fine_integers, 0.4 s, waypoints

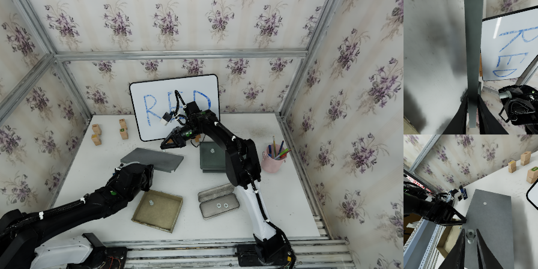R 377 78 187, -30 89 -34, 85 8 -52, 15. L 304 130 127, 83 -23 -51, 50 -12 86, 13. Camera -146 -66 863, 65 -2 -76, -2 -100 0
37657,7778,18721,-15464,-11844,-4434,1512,30428,13037,12682,17399,13477,7450,1335

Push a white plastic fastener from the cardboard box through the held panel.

40776,12705,14721,-16104,-11888,-5283,0,30033,13247,9882,17747,13660,7381,0
